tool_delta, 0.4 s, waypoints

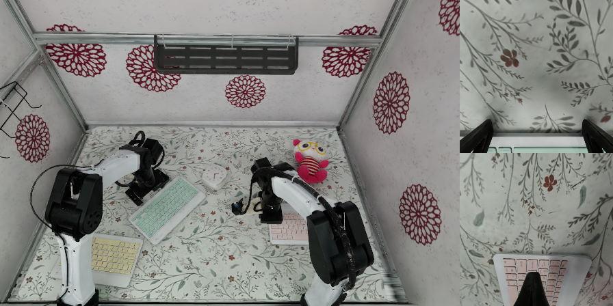R 128 819 394, 1 100 -1, -1 1 100, 0. L -283 867 513, -6 100 5, 65 0 76, 93. Camera 881, 1 77 63, 100 -1 0

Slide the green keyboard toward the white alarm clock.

R500500500500500500500 L424498495500491496501
